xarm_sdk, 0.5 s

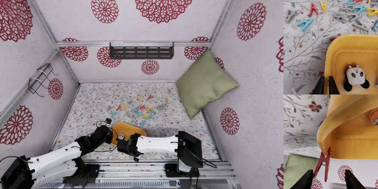R 166 -76 105, 62 -25 -74, 37 93 0, 54. L 220 153 70, 65 -23 -72, -34 -94 0, 7. Camera -127 -61 883, 64 0 -77, -1 -100 0
right.set_servo_cartesian([166.2, -75.8, 104.9, -179.9, 42.2, 158.5])
right.set_gripper_position(525)
left.set_servo_cartesian([220.4, 152.5, 69.6, -179.8, -43.8, -20.0])
left.set_gripper_position(65)

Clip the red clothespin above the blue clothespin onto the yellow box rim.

right.set_servo_cartesian([159.9, -76.7, 136.3, -178.9, 41.8, 158.8])
right.set_gripper_position(540)
left.set_servo_cartesian([220.5, 152.4, 69.8, -179.8, -43.9, -20.0])
left.set_gripper_position(21)
